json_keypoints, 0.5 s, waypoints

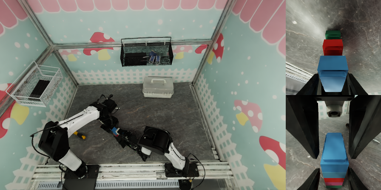R 219 105 55, 56 81 -21, 82 -57 0, 47. L 235 124 96, -13 -21 -97, 82 -57 1, 47. Camera -100 -79 898, 62 0 -79, -1 -100 -1
{"right": {"points": [152.4, 8.7, 80.0, 191.2, 124.4, 54.9, 246.7, 86.2, 55.0]}, "left": {"points": [249.6, 148.7, 212.4, 262.3, 104.9, 96.4, 206.8, 143.1, 95.5]}}

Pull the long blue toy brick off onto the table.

{"right": {"points": [152.4, 8.7, 79.8, 192.7, 123.5, 54.7, 245.3, 87.3, 54.8]}, "left": {"points": [250.2, 148.3, 210.7, 261.1, 105.5, 94.7, 209.5, 141.5, 93.7]}}
